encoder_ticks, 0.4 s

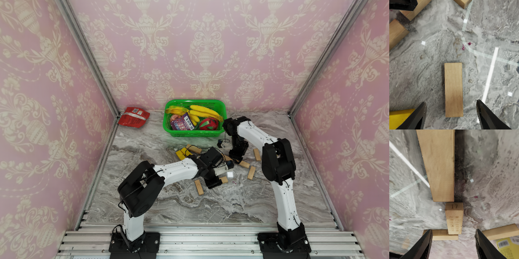R joints 23 131 110 -79 9 -37, 376 -176 49, -13 -22 -97, 87 -50 0, 56. L joints -49 108 70 -26 11 22, 262 -45 56, 14 -45 -88, -96 -28 -1, 62. Camera -109 58 897, 62 0 -78, 0 -100 0
2306,3544,3294,1150,2151,1626,56,1496,3281,2848,1753,2172,2301,62

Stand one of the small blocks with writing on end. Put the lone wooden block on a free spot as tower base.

2302,3535,3246,1196,2154,1618,56,1488,3314,2840,1795,2169,2293,62
